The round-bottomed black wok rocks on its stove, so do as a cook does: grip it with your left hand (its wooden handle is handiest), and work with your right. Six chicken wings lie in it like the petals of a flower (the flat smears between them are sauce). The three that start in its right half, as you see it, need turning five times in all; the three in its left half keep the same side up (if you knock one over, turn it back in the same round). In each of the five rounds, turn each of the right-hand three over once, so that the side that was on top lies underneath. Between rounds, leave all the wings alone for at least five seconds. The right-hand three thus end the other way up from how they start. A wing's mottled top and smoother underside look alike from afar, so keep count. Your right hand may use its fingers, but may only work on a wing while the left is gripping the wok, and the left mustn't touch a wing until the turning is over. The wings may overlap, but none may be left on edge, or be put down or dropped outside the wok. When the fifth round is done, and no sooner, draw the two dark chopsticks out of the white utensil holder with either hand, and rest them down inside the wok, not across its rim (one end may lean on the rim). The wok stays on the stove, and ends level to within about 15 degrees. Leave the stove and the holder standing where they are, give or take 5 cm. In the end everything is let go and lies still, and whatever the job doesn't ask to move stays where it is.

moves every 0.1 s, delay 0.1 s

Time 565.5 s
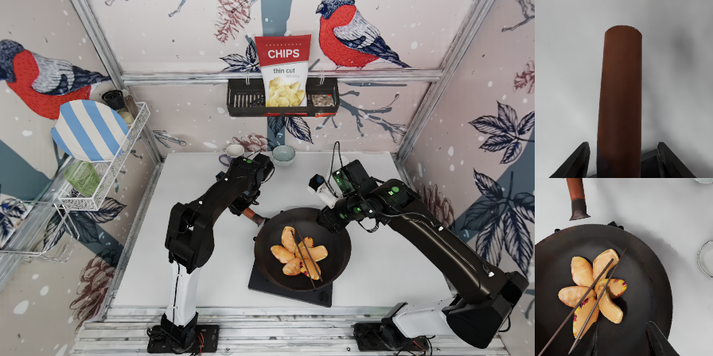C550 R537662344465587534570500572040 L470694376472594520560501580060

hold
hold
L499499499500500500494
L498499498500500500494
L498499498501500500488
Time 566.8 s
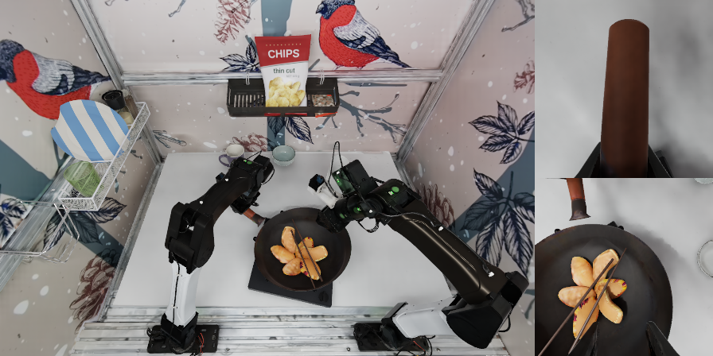C550 R537662344465587534570500572040 L470695375472594518560503580031

L500495501502500499494
L500495501501500499504
L500496501
L500496501
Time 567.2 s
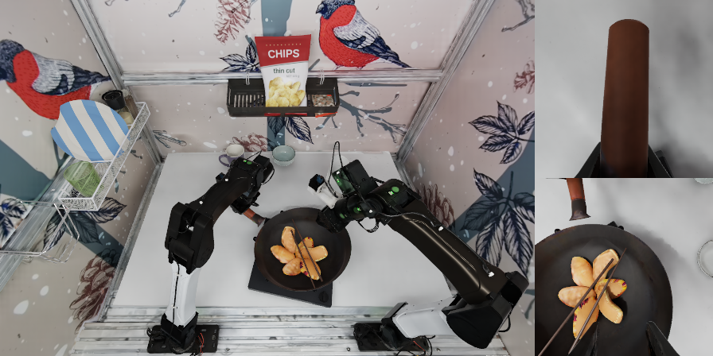C550 R537662344465587534570500572040 L470695375472594519560502580031

L499493501502500500500
L499491501502500501500
L498487502504500503500
L497484503504500504500
L496479504506500506500
L494474505507500508500
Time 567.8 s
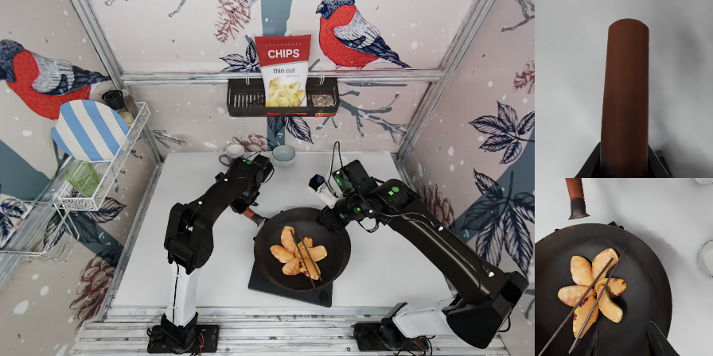C550 R537662344465587534570500572040 L469693375471594519560502580031

L495473505508500509500
L495473504508500509500
L495476503507499508500
L496480502505499508500
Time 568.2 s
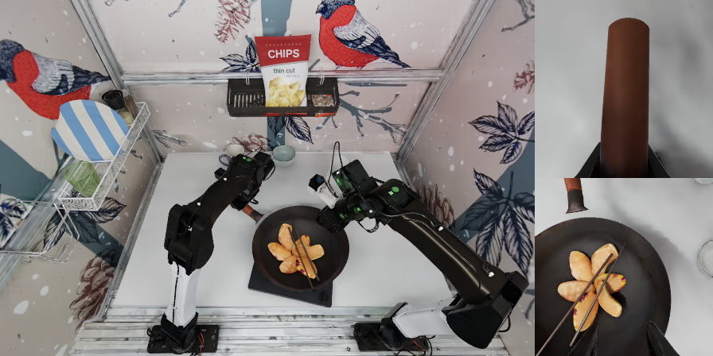C550 R537662344465587534570500572040 L468689377467591524560501580031

L497484501504499507500
L498488500503499505500
L499492500502500504500
L500494500502500504500
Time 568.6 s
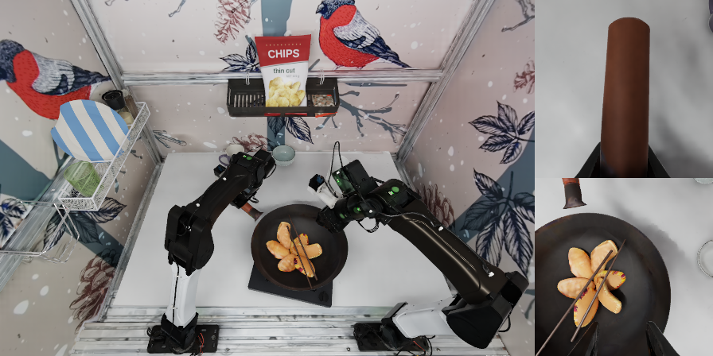C550 R537662344465587534570500572040 L468685377465590526560501580031

L499494500502500504500
L499494500502500504500
L500494500502500504500
L500495500502500503500
hold
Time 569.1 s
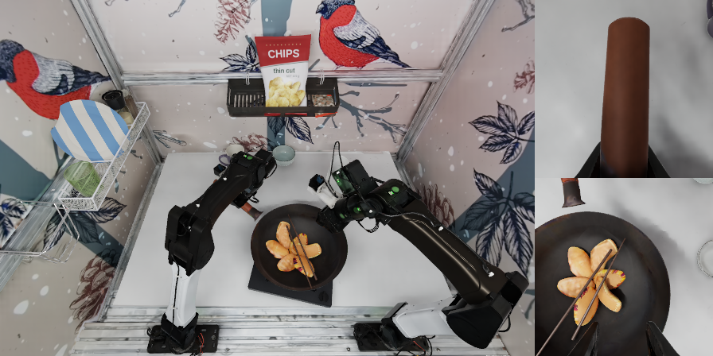C550 R537662344465587534570500572040 L467684377463589527560501580031

L501502501
L501502501
L501502501
L501502500
L501502500
L501502500
L501502500
L501502500
L501502500
L501502500499500500508
L501502500
